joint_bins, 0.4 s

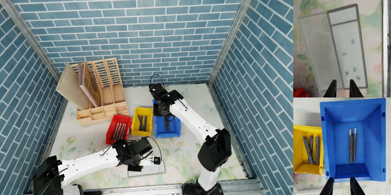R joints 28 105 100 -67 11 31, 372 -135 181, 34 -1 -94, -7 -100 -1, 24. L joints -64 93 66 -49 2 34, 140 -2 90, 6 -23 -97, -99 14 -10, 18. Camera -61 -36 888, 62 -2 -79, -6 -100 -2

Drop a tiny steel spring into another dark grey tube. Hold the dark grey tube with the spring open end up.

151 155 160 120 132 158 68 122 142 137 116 124 128 54
